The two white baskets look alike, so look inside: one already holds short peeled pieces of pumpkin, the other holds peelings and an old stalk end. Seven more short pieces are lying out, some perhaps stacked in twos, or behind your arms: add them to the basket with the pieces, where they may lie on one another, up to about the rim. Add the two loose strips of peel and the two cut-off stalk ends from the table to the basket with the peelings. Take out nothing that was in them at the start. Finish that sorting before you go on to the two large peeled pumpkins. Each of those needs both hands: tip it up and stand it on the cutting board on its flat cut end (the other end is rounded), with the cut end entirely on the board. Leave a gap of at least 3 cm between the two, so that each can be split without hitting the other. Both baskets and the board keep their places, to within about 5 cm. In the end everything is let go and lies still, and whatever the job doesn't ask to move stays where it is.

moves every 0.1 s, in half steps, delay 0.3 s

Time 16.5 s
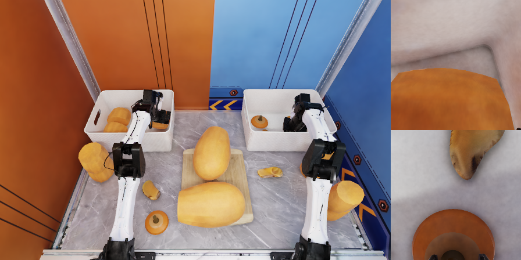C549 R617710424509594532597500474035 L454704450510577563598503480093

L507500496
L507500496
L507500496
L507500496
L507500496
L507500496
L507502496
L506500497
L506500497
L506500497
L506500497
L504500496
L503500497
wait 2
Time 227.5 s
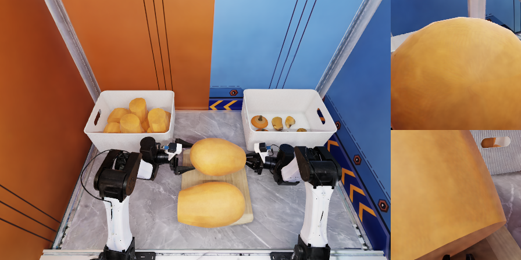C549 R549707385403505522523505597014 L500684373600499502502523403094

R433374487567472505500 L492502523473476502500
R436374487567472505500 L495500520477478504500
R432374485567470505500 L494500519477480504500
R427376484567470505500 L493500516476480502500
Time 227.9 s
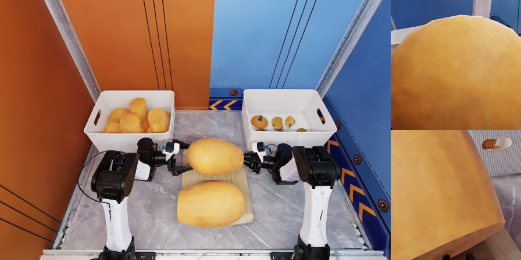C549 R547706385403505522522505597014 L498685373600500505505518402094

R423378483565468506500 L489502512477482504500
R420380480562468506500 L486502506477482504500
R419384479561466508500 L486502503480486503500
R419390476558466508500 L489500500483486503500
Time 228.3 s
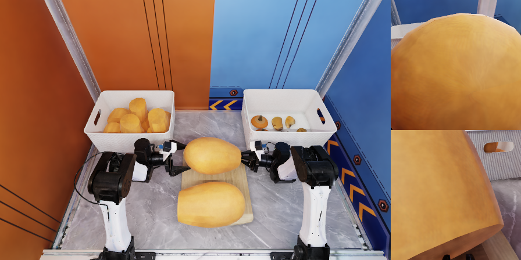C549 R544705386402504521521503598014 L494685373600500510509512401094

R419394476557466507500 L490500499486488503500
R418396473555466508500 L490498496487490505500
R418398473555464508500 L491496495490492505500
R418402473553464508500 L491496495492494503500
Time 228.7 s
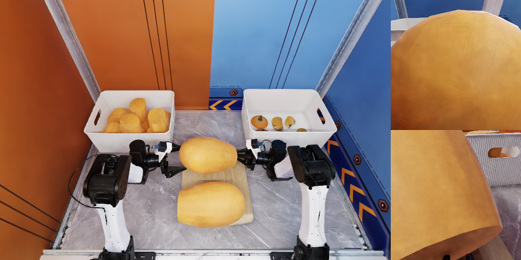C549 R540703387402504518518501598014 L489686372599501514514506401094

R420404471553464508500 L493496493492494503500
R421404467553464508500 L495496490492494503500
R422404466553464508500 L495496490492494503500
R422402466553464508500 L497494489493496502500
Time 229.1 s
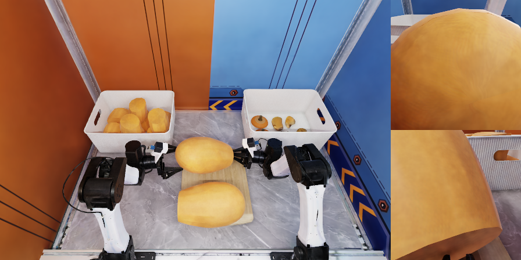C549 R536702388401503514514500599014 L486686372598503518518503402094

R425400466554464510500 L498494490493496502500
R425400466554464510500 L498494490493498502500
R428402463554464510500 L500492492494498503500
R431402463554464510500 L504492493494498503500
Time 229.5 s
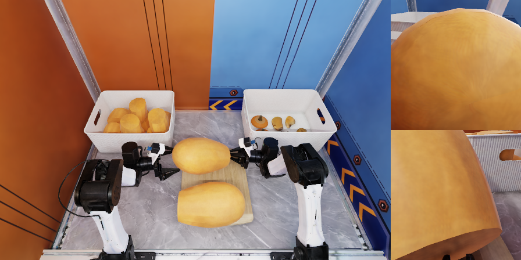C549 R532703388401503511511501599014 L483686371598503521521500402094

R438408461554466510500 L511490497
R444414461553468508500 L518490501
R448420462551470507500 L523490505496498504500
R451424462548470507500 L526490508496496504500
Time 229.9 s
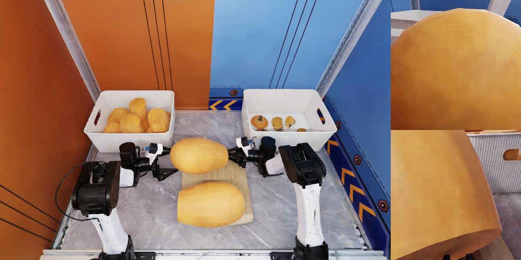C549 R530703388400504509509501600014 L481686370597504522522498403094

R456426465544474506500 L530482512496496504500
R465428467540478504500 L533474517497494506500
R469436468533482503500 L536470520495494506500
R474442470526484502500 L538470524492494506500
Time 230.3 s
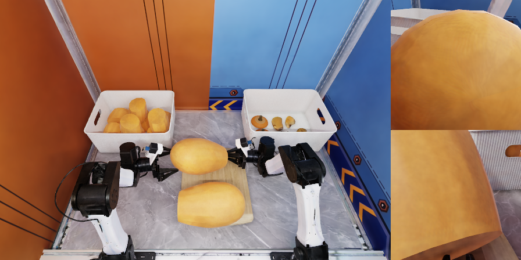C549 R530705387401505509509501600014 L481686370597505523523497403094

R475448471521488501500 L538474527488492507500
R475454474518490498500 L535482527482490508500
R478454477518490495500 L538486530478486509500
R478454477518490495500 L539490531475486509500
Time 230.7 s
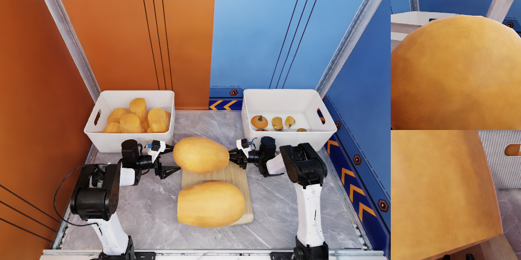C549 R531706387401506510510499600014 L484681371597505522522499402094

R475450477518488498500 L531500529475486509500
R477450478520488499500 L531508529472484509500
R475448480521486501500 L526516527471482511500
R475446480521486501500 L525520526469482509500
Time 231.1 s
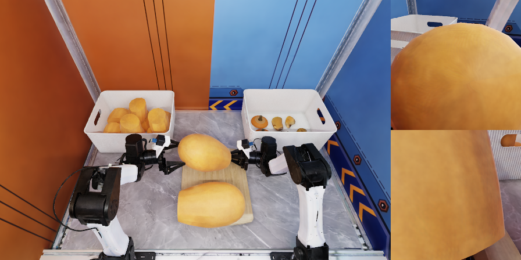C549 R533707387402511513514501599014 L489676372598506520521499402094

R474446481521486501500 L521524525469482509500
R474444481521486501500 L518530525468482511500
R474442481523486502500 L518534525466482512500
R475442482521486504500 L519536526465482511500
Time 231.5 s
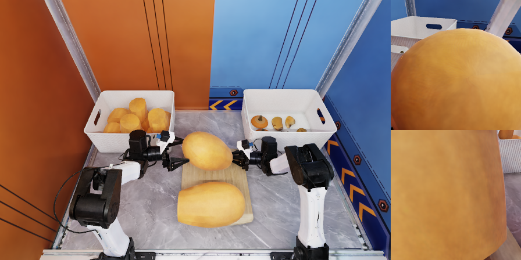C549 R534708387402514515516502599014 L493672373598507520520498402094

R478442482521486504500 L521540525464482512500
R475440482521486504500 L515544522464482512500
R475438482523484505500 L508548521466482512500
R474436484524484506500 L502552518466482512500
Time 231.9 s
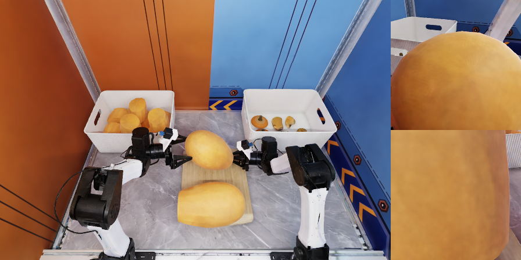C549 R535709387403517516517502599014 L496670374598508520520497402094

R473434482523484508500 L501554517466482512500
R473434482523484508500 L501554517466482512500
R473434482523484508500 L501554517466482512500
R473434482523484508500 L501554517466482512500
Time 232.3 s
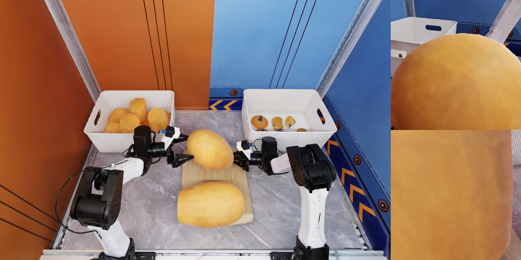C549 R535710387403518517518502598014 L497669375598508520520496402094

R473434482523484508500 L501554517466482512500
R473434482523484508500 L501554517466482512500
R496436472519484509500 L501552517468484511500
R517438461516484512500 L503552517466486510500
R544436453507488512540 L505552518466486510500
R565434457500492514540 L506550520466488510500
R551436466503490514540 L503552520468488508500
